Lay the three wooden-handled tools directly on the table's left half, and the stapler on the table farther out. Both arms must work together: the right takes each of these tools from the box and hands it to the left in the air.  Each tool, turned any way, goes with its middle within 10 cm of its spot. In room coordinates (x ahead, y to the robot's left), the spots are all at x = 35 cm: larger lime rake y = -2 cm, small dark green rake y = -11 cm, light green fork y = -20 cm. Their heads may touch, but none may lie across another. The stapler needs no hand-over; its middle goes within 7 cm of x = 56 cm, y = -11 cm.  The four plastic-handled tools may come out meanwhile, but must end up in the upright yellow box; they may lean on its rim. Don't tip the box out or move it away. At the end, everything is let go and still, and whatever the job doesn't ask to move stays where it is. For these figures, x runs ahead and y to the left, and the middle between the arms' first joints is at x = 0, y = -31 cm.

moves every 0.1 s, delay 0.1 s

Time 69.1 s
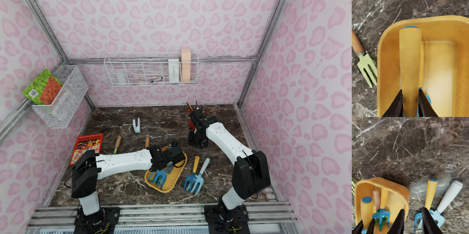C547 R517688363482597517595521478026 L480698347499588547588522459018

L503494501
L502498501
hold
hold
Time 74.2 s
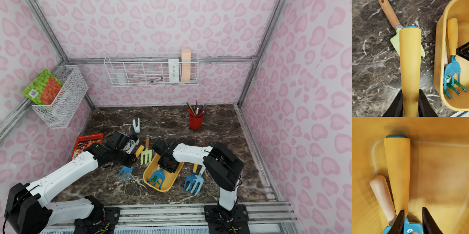C547 R480715345481597514588523459026 L440692347527590533590488459018

R499513496496499500474
R500512495496499499490
R499506496497499501500
R497500499
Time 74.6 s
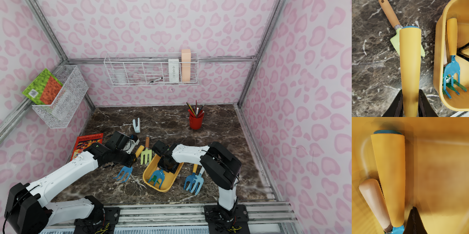C547 R480719344482598512588521458000 L440692347527590533590488459018

R498499499
R498487500
R499476501
R501459501499499499500
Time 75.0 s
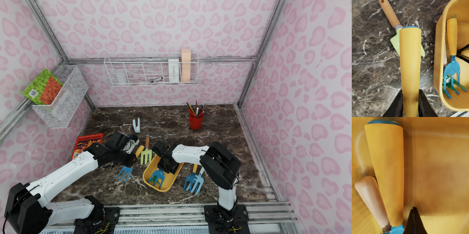C547 R480719343481598510589521459000 L440692347527590533590488459018

R502443501497499499500
R505432499495498497500
R512431494493498495500
R515453490493498494500
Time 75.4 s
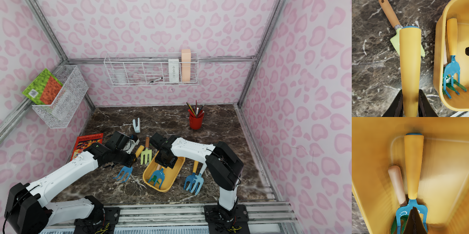C547 R477701346481598508589521460000 L440692347527590533590488459018

R517475488494499494500
R516490488495499494500
R511492492497500497500
R507491497
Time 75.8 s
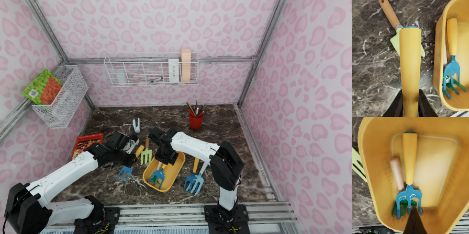C547 R480697343486599502591514460000 L440692347527590533590488459018

R504491499
R502491500
R500491501
R499493501
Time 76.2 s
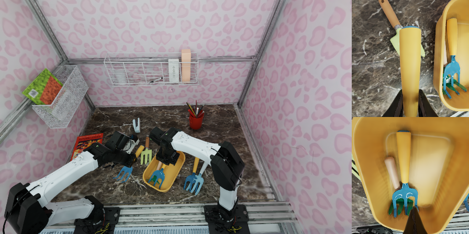C547 R481696342486599501591513459000 L440692347527590533590488459018

R499496501
hold
hold
hold
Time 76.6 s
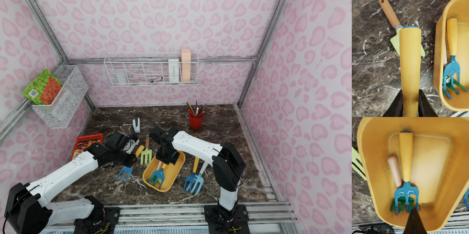C547 R481694342486599502590514460000 L440692347527590533590488459018

R496511505501500498515
R494519509501500496515
R492525512501500495511
R493524511502500495500
R494523510502500495515
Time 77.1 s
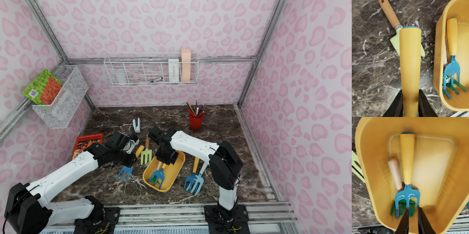C547 R480698344488599501591511459014 L440692347527590533590488459018

R495519510503500496515
R495520510502500496508
R496520510502501496500
R496518509502500496500
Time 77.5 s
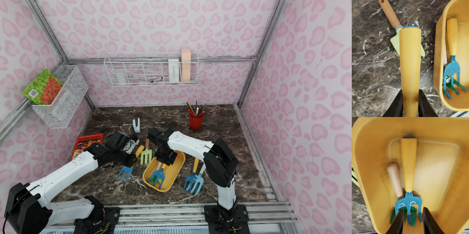C547 R479702346490599502591510459029 L440692347527590533590488459018

R496517509503500496500
R496517509502500496500
R496518508502500496500
R497515507502500496500
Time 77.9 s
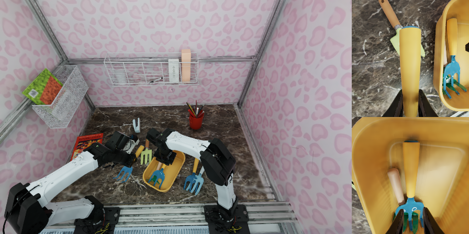C547 R478704347491600503591509459029 L440692347527590533590488459018

R498513505502500497500
R499510504502500497500
R499510504502500497500
R499510503501500497500
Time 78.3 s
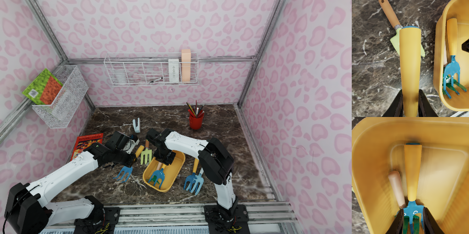C547 R478705348492600503591509459029 L440692347527590533590488459018

R499510503501500497500
R499509502
R499506501
R499502500
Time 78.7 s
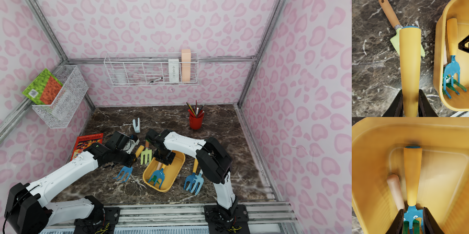C547 R478707349494600504591507459029 L440692347527590533590488459018

hold
hold
hold
R500508500
R499516500
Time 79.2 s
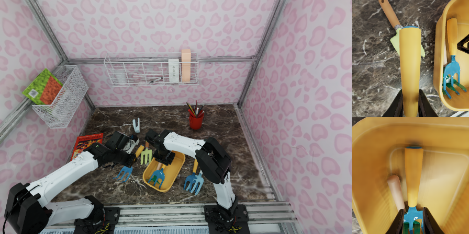C547 R478707349494600504591507460029 L440692347527590533590488459018

R499524500
R501529498
R502527498
R501523499
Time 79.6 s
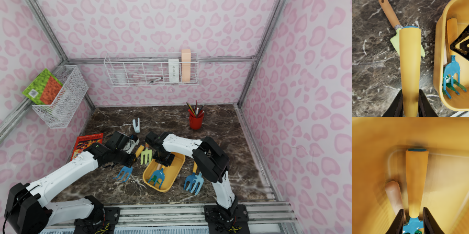C547 R477714349495600504591507460029 L440692347527590533590488459018

R501516499500501500494
R501512498500501500494
R503512495
R503511494
